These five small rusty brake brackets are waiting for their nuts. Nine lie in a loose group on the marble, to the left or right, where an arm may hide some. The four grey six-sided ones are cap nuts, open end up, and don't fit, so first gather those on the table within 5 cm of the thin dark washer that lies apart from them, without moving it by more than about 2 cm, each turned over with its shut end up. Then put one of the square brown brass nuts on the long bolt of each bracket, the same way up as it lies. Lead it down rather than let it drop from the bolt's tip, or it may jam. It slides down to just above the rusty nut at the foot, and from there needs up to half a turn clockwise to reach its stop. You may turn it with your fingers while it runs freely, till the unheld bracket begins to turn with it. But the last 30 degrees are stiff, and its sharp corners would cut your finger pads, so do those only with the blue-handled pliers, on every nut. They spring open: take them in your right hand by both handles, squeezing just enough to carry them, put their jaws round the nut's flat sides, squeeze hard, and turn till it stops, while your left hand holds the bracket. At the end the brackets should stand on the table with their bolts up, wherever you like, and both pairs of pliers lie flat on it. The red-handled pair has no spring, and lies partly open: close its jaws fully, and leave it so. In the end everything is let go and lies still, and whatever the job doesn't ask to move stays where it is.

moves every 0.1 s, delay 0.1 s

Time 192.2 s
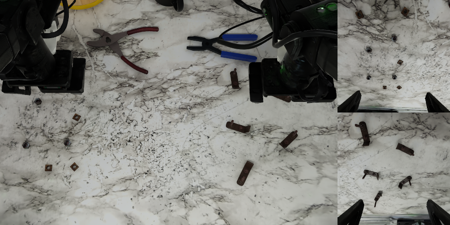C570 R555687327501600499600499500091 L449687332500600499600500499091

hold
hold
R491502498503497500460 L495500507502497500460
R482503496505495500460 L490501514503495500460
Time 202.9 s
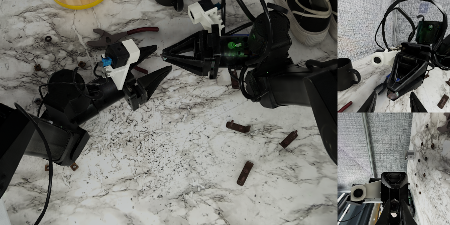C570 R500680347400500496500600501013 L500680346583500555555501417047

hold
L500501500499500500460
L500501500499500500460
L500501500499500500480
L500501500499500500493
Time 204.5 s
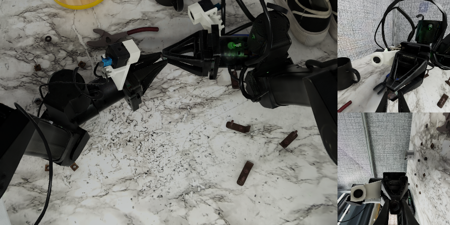C570 R500680347400500497500600500034 L501681346584501555555500416014

R501499500 L500497500
R500499499 L500496500
R500500499 L500497500
L500497500
L500497500
L500497500
L500497500
L500497500
L494497497
L487497494501499500490
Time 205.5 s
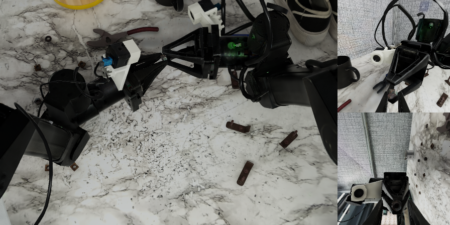C570 R500680347400500497500600500035 L501681346584501555555500416014

L471501495491493501490
L457501498484488501490
R493502493505500499500 L444506512469478501490
R485505487510501497500 L438518522456471502490
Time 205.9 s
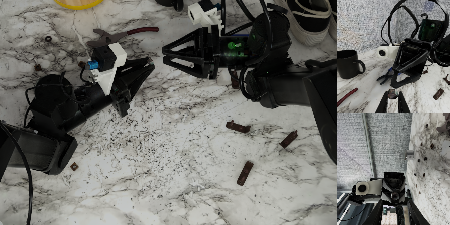C570 R500681347400500497500600501035 L490679344578507562562492422014

R467512472524501493500 L435534528445465503490
R450514460536500489500 L432544529439461503490
R439513452549497485500 L428551527436458505490
R438515452557495482500 L424555520435456506490
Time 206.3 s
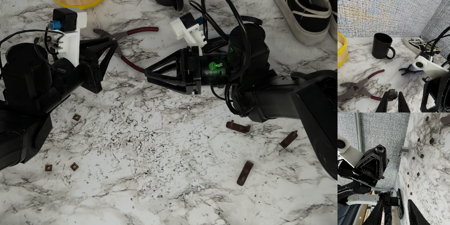C570 R486686334401510493508596526035 L472680357553538575584464459014

R442522456560492478500 L421554514436454508490
R446526460562489475500 L420558509436453510490
R449524465562483474500 L419559503437452513490
R452521466561479474500 L418555497439452515490
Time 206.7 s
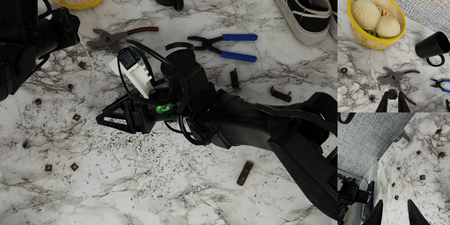C570 R465693317407535492517564575035 L450688372518577561591463520014

R456521470557476474500 L429554488446456513490
R460529472552474473500 L440554479451461510490
R463539485539480475500 L461555468461469504490
R466546496528485478500 L476551466470476500490
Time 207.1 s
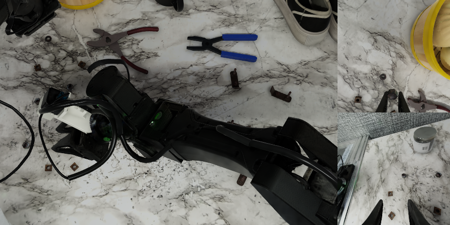C570 R446693307416554494501512599035 L433702378494596527576487564014

R466544510516492484500 L487540467479484499490
R463536517509497490500 L492528478486490500490
R465527517504499494500 L493519485491494501490
R469522515502500496500 L494517487492496501490
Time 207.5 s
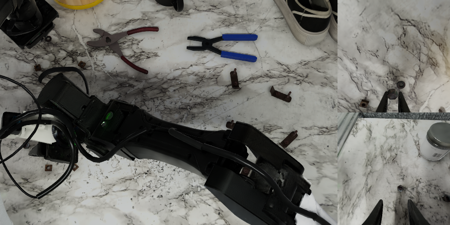C570 R432703312422563497495498600035 L431710373493599515568494573014

R481518507500500495500 L494516487492497501490
R491517501499500495500 L494515487492498501490
R499518496498500494500 L494515487492499501490
R501517494498499495500 L494515487492499501490
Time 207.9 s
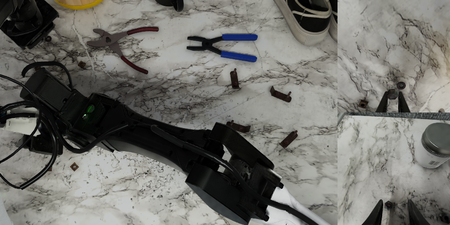C570 R427707315423564498495497600035 L431710373493599515567494574014

R501516494498499496500 L494515487492499501490
R500516494499499496500 L494515487492499501490
R500513494499499497500 L494513488493499501490
R499512495499499497500 L495508490495499501490
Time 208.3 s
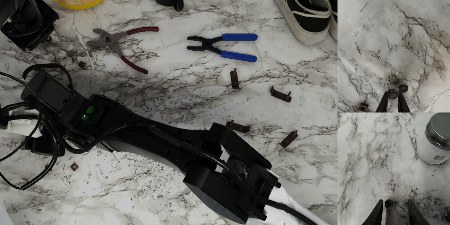C570 R428710315425566498495498600035 L430713372493599511566496575014

R499510495 L497502493497499501490
R499509495 L499500496
R499507495 L499500496
R499507495 L499500496
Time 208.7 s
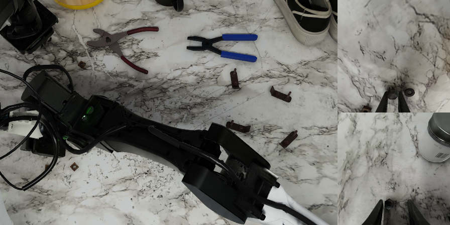C570 R428711315425566497495498600035 L430713371492599510566497575014

R499507495 L499500497
R499506495 L499500497
R500504497 L499500497
hold
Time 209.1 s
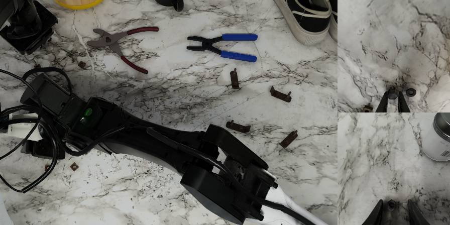C570 R428713314426567496494499600035 L429713370491599509566499575014

hold
R499498502
R500499501
R500499501
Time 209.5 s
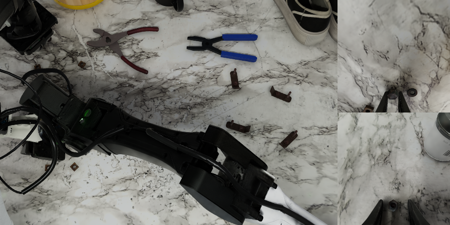C570 R427712314426567496494499600035 L429713370491599509566499575014

hold
hold
R501501500500500500465 L501500500500501500514
R501501500500500500465 L501500500500501500514
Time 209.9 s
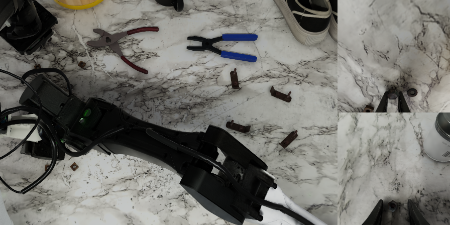C570 R427712314426567496494499600014 L429714370491599509566499575015

R500501500500500500486 L501500500500501500512
R501501501500500500489 L501497504
R501501501500500500489 L500497506
R500501500500500500489 L500497506
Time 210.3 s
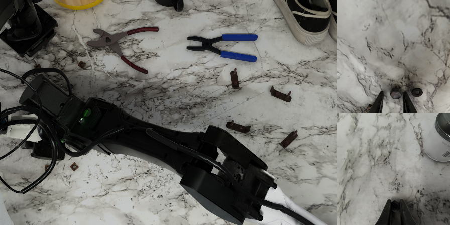C570 R427712314426567496494499600012 L429714369491599506566501575027

L500497506
L501497506
L500497506
L500497505
L500497504
L501497503
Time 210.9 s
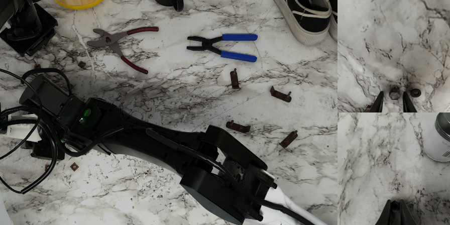C570 R427712314426567496494499600012 L429714369491599508566500575027

L500498503
L500498502
hold
R501496500
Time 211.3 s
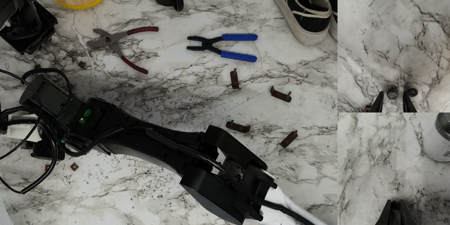C570 R427712314426567496494499600012 L429713370491599509566499575027

R503491500
R516482494 L500493499
R530473489 L500486499
R552466482498502500490 L505471496503503499500
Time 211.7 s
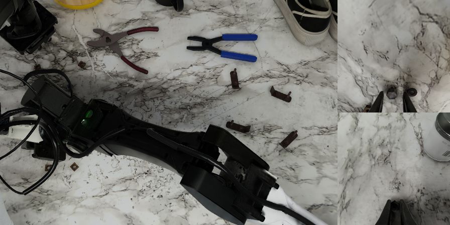C570 R431712312427568496494499600012 L429712371491599509566499575027

R561458481497503503490 L510460493505506498500
R558452496491511511490 L526456484515516494519
R548445514485519518490 L541456478525525490519
R538444532475528526490 L559463475535535487511
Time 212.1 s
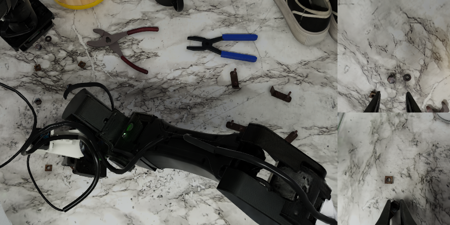C570 R454709306429570496502508600012 L432704364495598517573491568045

R534445540468533530490 L569466487545541486500
R532446542462534533490 L572469497551544486500
R532444542460533535490 L572467501554545487500
R534439543458530537490 L572462503557546489500
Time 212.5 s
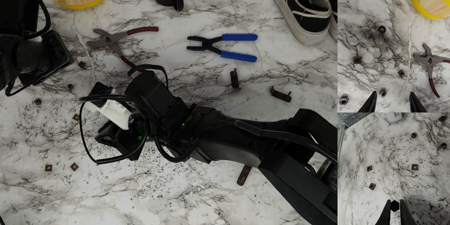C570 R471705319416554506534544583012 L450700352520585548589464527046

R537436545458528539490 L573456501560546491500
R540434546457523541490 L573451498562545492500
R543435546457520541490 L573447494564544493500
R544437543459514540490 L571443490567542494500
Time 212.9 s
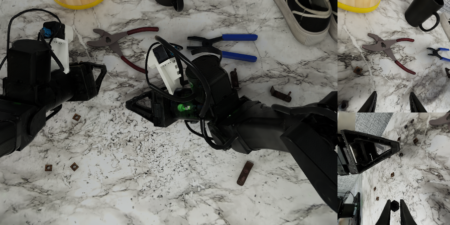C570 R487696335406529519535584542012 L470697348551556566585457470046

R544444539461510538490 L570443485568541494500
R534459527468505530490 L564449483562536495500
R525471516474501523490 L558451482558532495500
R511478505485498515490 L547453487546523495500
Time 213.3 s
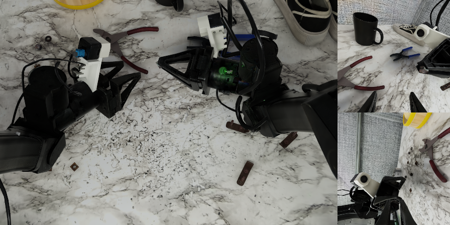C570 R501685349404507528509599507012 L489692345575522562566480427046

R503482498492497509490 L535457493534515495500
R499486497497497505490 L527461501524509495500
R499489497499498504490 L523471504516506496500
R499491498500498503490 L517485502509504497500
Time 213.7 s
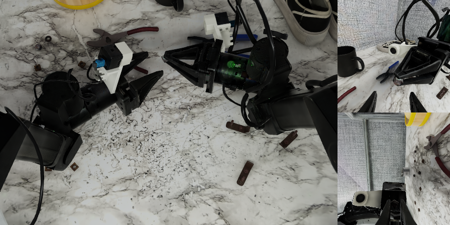C570 R501683348404502526502600499012 L498683346582505557557498418046

R499491499 L513493499505503498500
R499493499 L508495497504502499500
R499495500 L505494497504502499500
R500496501 L504493497504502499500
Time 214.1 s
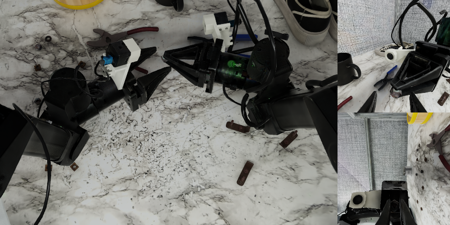C570 R501681347403501525500600499012 L500683347583504556556499417046

R500496501 L504493497504502498500
R500497501 L503494496503502498500
R500497502 L503494496503502499500
R500497502 L503495496503502499500
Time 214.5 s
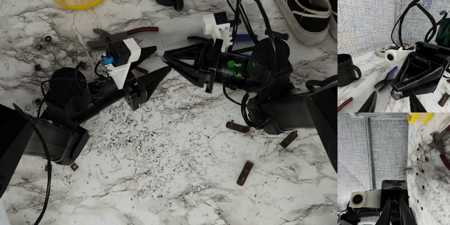C570 R501681347403500525500600499012 L500682347583503556556499417046

R500497502 L503497497
R500498501 L502497497
L501499498
hold
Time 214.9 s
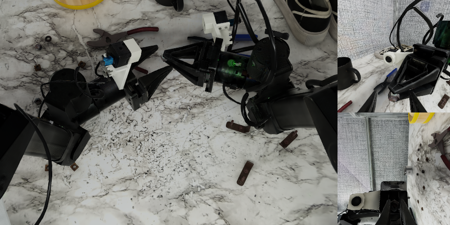C570 R501681348403500525500600499012 L501680346583501555555501417046

hold
L500502499
L500502499
L500502499
L500502499
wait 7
L500503500499500500460
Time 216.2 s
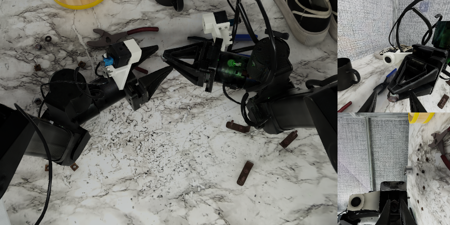C570 R501681348403500525500600499012 L501681346584501555555501416046

L500504500499500500460
L500503500499500500480
L499502501499499500493
L499502501498499500493
